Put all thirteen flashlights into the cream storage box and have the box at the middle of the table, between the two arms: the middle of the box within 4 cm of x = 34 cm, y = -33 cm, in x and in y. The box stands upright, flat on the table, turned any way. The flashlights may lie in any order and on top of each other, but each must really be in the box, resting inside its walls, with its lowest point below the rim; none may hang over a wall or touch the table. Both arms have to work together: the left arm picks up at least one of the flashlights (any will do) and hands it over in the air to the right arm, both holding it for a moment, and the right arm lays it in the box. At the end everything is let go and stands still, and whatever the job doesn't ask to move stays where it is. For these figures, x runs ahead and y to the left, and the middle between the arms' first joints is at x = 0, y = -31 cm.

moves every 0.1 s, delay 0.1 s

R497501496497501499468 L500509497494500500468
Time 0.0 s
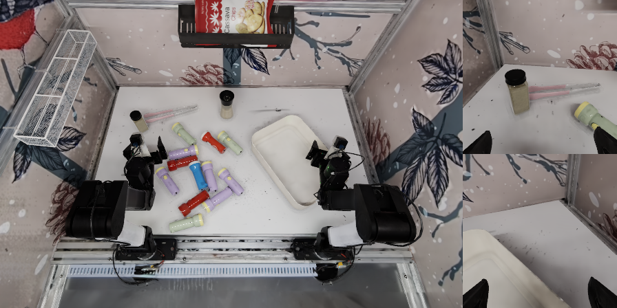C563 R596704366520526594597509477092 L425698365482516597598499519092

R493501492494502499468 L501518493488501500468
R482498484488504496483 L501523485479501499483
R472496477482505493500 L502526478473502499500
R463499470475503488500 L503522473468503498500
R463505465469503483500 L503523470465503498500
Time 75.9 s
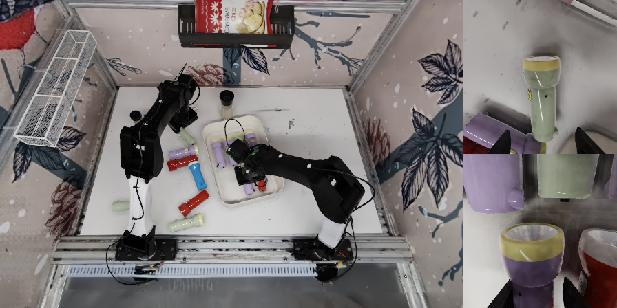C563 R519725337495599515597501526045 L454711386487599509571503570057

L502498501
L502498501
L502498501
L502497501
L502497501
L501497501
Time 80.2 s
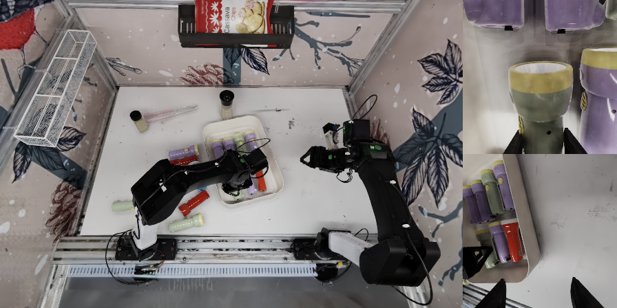C563 R569686338459585532590543501060 L508723329498599515597498525037

L496510501500499504507
L496510501500499504500
L496510502500499504500
L496509501500499504500
L498506501
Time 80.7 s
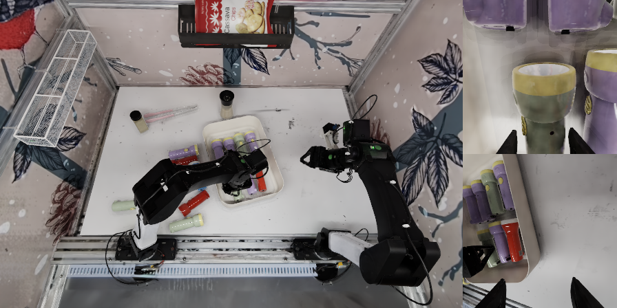C563 R569686338459585532590543501060 L508724330496599514597500526045

hold
hold
hold
hold
hold
hold
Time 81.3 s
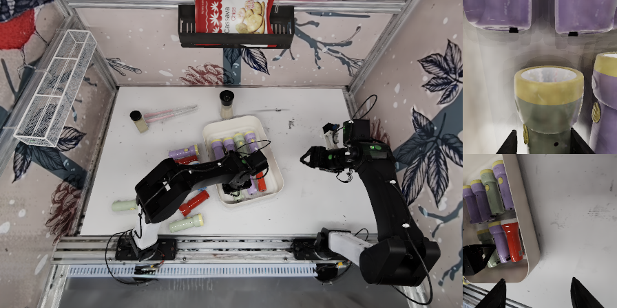C563 R569686339459585532590543501060 L507725330494599515596502526045

hold
hold
hold
L499490499
L498481498
L492457498499499500500
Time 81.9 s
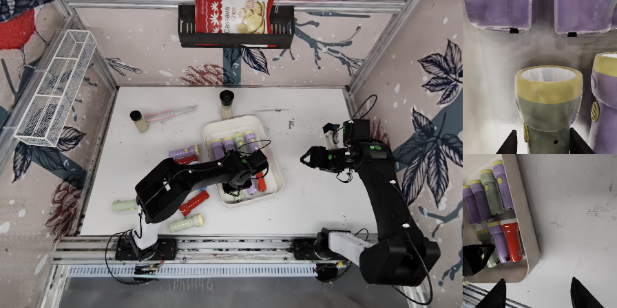C563 R569687339459586532590543501060 L507724330493599514596503526045

L486436498
L466429506502496492500
L447434513505493485500
L427463517505493485515
L424489517504495487515
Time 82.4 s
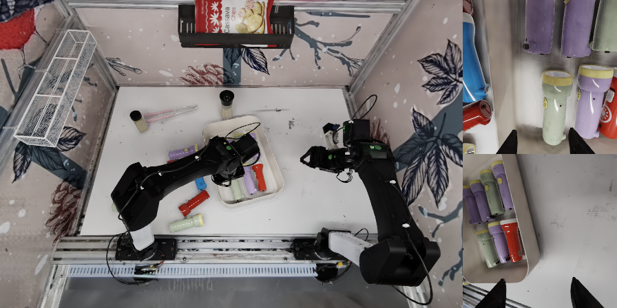C563 R569687339459586532590543501060 L496704334500598518594494533048

L441514512503500491509
L456524510503503493500
L475521505502506495500
L485514502501506496500
L496503503502506496500
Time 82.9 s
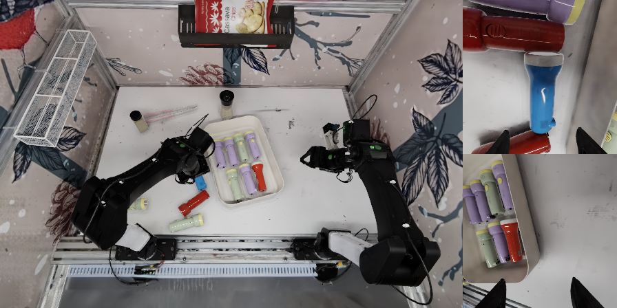C563 R569687339459586532590543501060 L470711336501599516591492541059

L500498502503505496500
L503496501503504496500
L503497500503503496500
L503497500502502496500
L502497499502502496500
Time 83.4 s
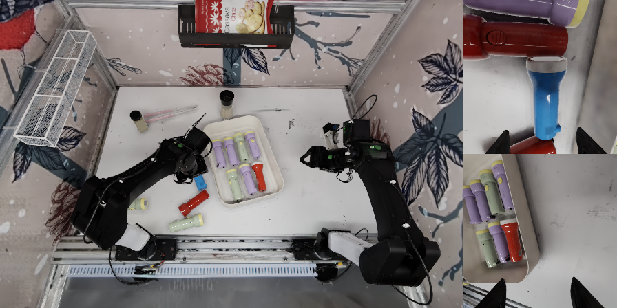C563 R569687339459586532590543501060 L469712336502599517592492538059

L502496500502501496500
L502498500501501497500
L501499501
hold
hold
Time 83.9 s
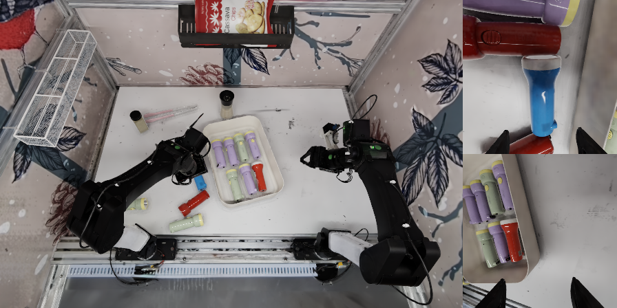C563 R569687339459586532590543501060 L470711336506598519592488536059

hold
hold
L503506505502500499500
L506511510504500498500
L509525512504500498500
L511536514504500498500
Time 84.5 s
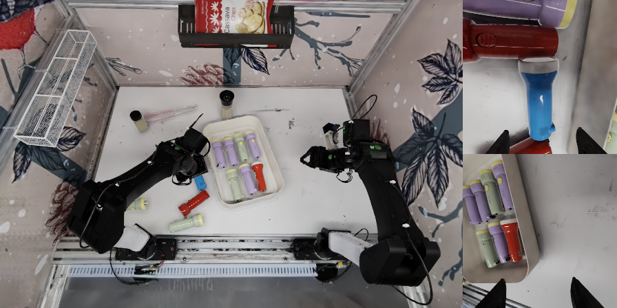C563 R569687339459586532590543501060 L471712337507598521592486536059

L508540509501500500500
L506537505500500500500
L505525503500500500500
L504519500500500501500
L502512499499500501460
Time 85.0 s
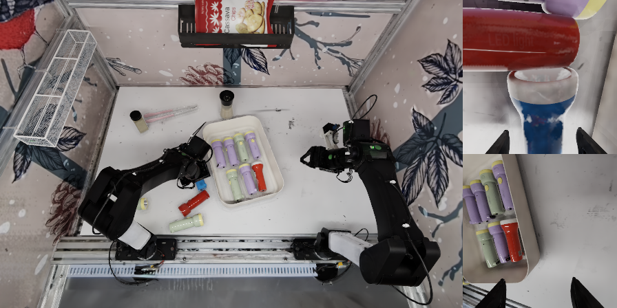C563 R569687339459586532590543501060 L471725339507598519592487536059

L500508497499500501460
L500506497499500502474
L500506496498500502479
L499498496498500502479
L499491495498500502479
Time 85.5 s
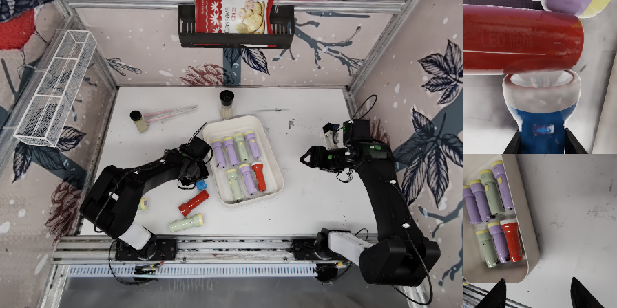C563 R569687339459586532590543501060 L472726339507598520592486536037

L499469494497500503490
L501447494497500503490
L515430496498501505490
L526426494497503508490
L544447492495505513490
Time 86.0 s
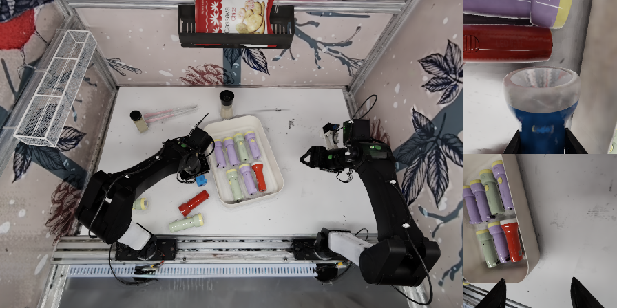C563 R569687339459586532590543501060 L475711339506598518593488534037

L553471492493504517490
L554509497495503514490
L551532503498501509490
L528540503500498505490
L517538507503497502490
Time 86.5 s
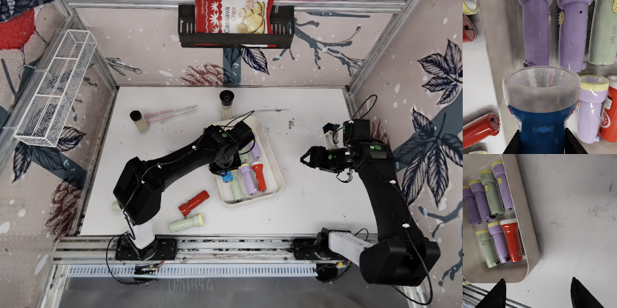C563 R569687339459586532590543501060 L499706339498599514597498524037

L506527506504497501490
L499522501502498503490
L498515500501499504490
L498510499501499504490
L498507499501499504514
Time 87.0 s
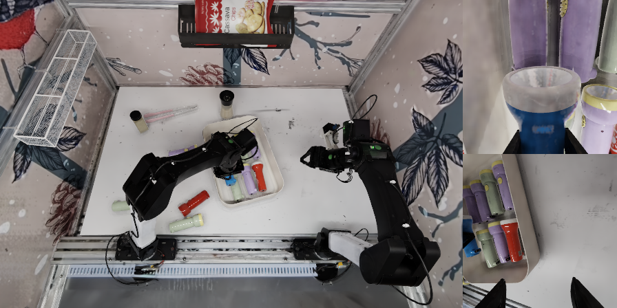C563 R569687339459586532590543501060 L501715340498599514597499526037

L498506499501499504508
L498505499501499504506
L498505499501499504500
L499505498500499504500
L499505498500499503500
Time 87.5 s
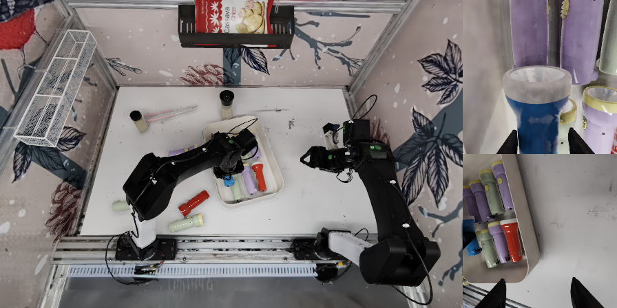C563 R569687339459586532590543501060 L500715340497599515596499526045

L499504498
hold
hold
hold
hold
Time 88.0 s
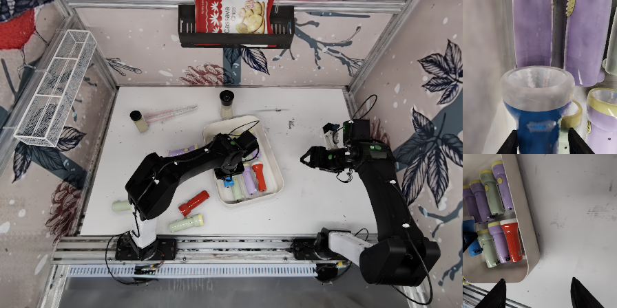C563 R569687339459586532590543501060 L500716340494599515596501527045

L499492499
L498485498499501501500
L497464497499502501500
L498444497499504499500
L490448487503523493500
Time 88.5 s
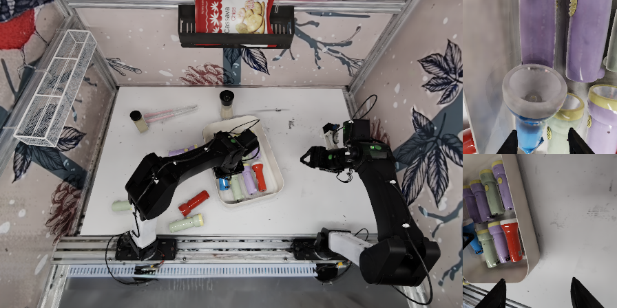C563 R569687339459586532590543501060 L500712340493599513596503527045

L480460475507541488500
L463482461508555489515
L463497462511563488515
L464510466512563491509
L467515468513562493500
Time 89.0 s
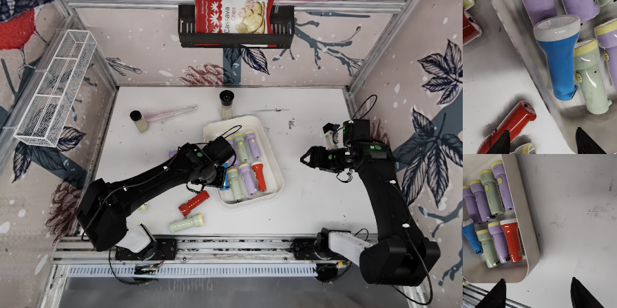C563 R569687339459586532590543501060 L484705325507598517598497478059

L476511474513554494500
L481508480513546494500
L490503489511534495500
L494501494509525496500
L501498500506517496500
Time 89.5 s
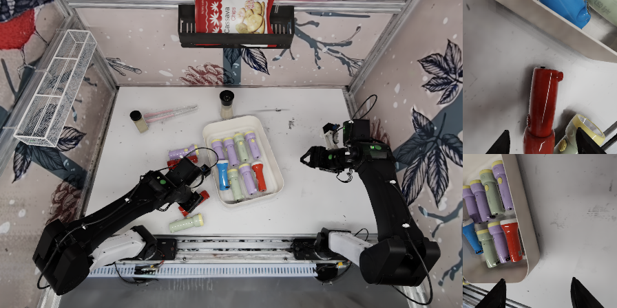C563 R569687339459586532590543501060 L470712313518596519572500431059

L505497502504511496500
L507496503503506495500
L507496502502504495500
L507496502502503495500
L507496502502503495500
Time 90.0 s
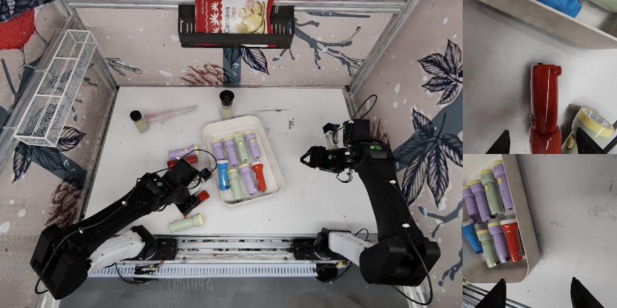C563 R569687339459586532590543501060 L469712313519596520565503424059

L506496502502502495500
L504497502501501496500
L502498501
hold
hold
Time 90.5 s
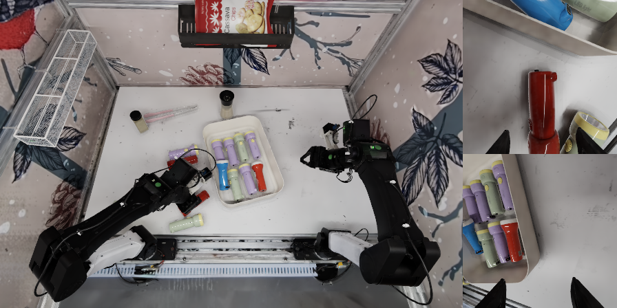C563 R569687339459586532590543501060 L471711313524595521563501422059

hold
hold
L503504504502499499500
L507508508504499497500
L509521510505498497500
L510531512505498496500
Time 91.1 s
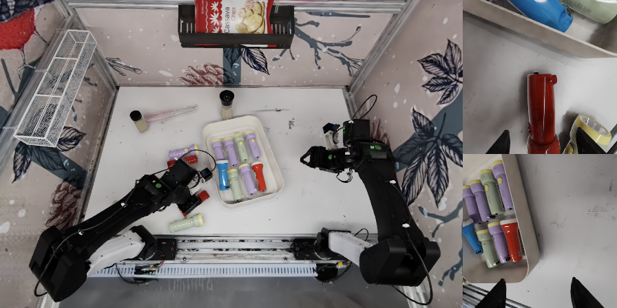C563 R569687339459586532590543501060 L472713314526594522563501422059

L506536508503498498500
L504533506502498499500
L503522504501499500500
L502515503501499500500
L501508502500499501460
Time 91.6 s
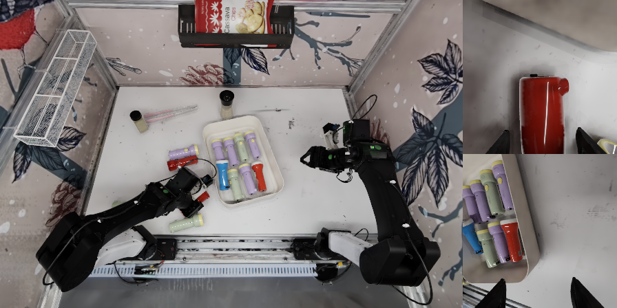C563 R569687339459586532590543501060 L471726313525594521563501423059

L499505500499499502460
L499504499499499502474
L498503499499499502478
L498496498498499502478
L497488497498499503478
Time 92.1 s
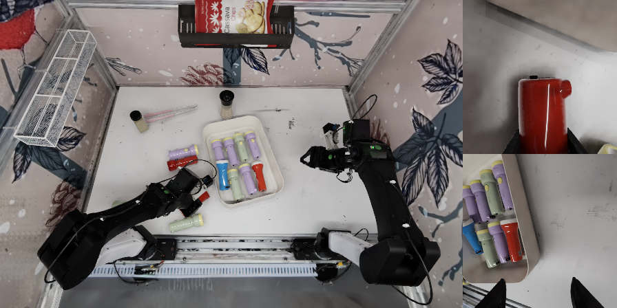C563 R569687339459586532590543501060 L472727314525594522563501423038

L497465497498498503490
L499443499498497503490
L510428508499489504490
L517428510497483507490
L535454518496470508490
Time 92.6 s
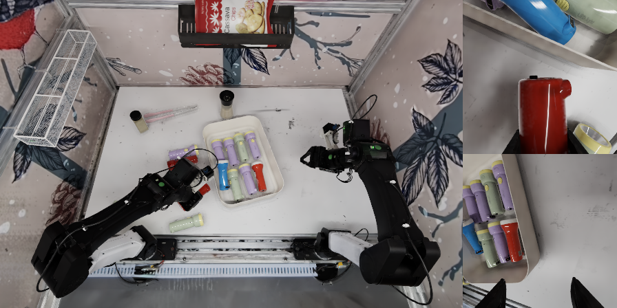C563 R569687339459586532590543501060 L475709316525594523566501425038

L547479528497458508490
L555501531498449509490
L557507533500445507490
L558505534504443505490
L557504533506443505490
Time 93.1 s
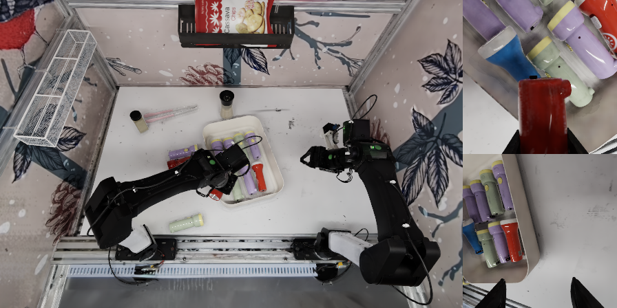C563 R569687339459586532590543501060 L500703326506597524592504460038

L557508532508446503490
L555514529509449502490
L539523520508461499490
L525530514507473497490
L504527504505484500490
